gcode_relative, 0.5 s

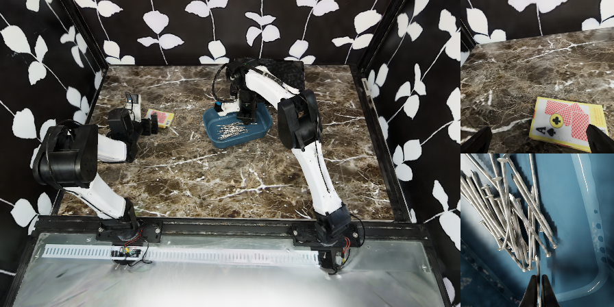R 407 -62 37, -1 -1 -100, 99 -10 -1, 2. L 403 324 80, 92 4 -40, -1 -99 -12, 95. Camera -193 -35 842, 50 3 -87, 3 -100 -2

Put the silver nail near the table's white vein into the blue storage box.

T1 G91 G1 X0.6 Y0.4 Z0.7 A0.0 B-0.4 C0.0 S0.0
